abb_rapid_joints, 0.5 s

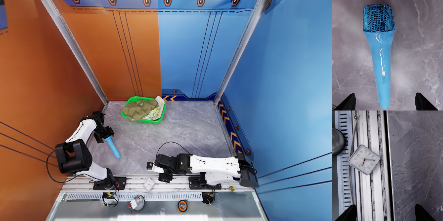R joints 80 67 47 -42 -4 -5, 40 -26 125, 3 46 -89, 100 -7 -1, 71. L joints 14 90 68 -66 0 -25, 270 372 108, 3 1 -100, 63 -78 1, 70. Camera -128 -64 892, 65 0 -76, 0 -100 -1
T_ROB_R: MoveAbsJ [80.0,67.1,47.3,-42.4,-4.3,-5.0], vmax, fine, tool0;
T_ROB_R: g_MoveTo 71.1;
T_ROB_L: MoveAbsJ [14.4,90.5,68.1,-66.1,-0.4,-25.5], vmax, fine, tool0;
T_ROB_L: g_MoveTo 70.5;

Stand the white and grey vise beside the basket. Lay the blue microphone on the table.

T_ROB_R: MoveAbsJ [96.7,93.0,73.6,-46.7,-8.9,-17.5], vmax, fine, tool0;
T_ROB_R: g_MoveTo 70.1;
T_ROB_L: MoveAbsJ [14.7,91.3,69.4,-69.2,0.0,-25.7], vmax, fine, tool0;
T_ROB_L: g_MoveTo 70.3;
